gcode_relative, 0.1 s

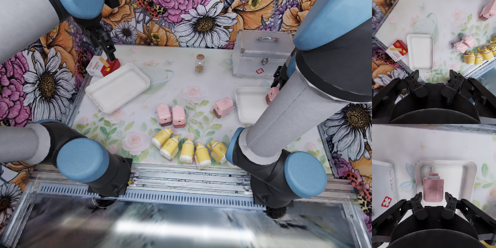R 396 -364 74, 0 1 -100, -100 -7 0, 64. L 330 304 304, -1 3 -100, -66 -75 -1, 85. Camera -120 10 689, 47 3 -88, 7 -100 0

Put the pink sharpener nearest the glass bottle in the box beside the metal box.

T1 G91 G1 X-0.9 Y3.0 Z13.3 A-0.1 B0.0 C0.7 S64.6
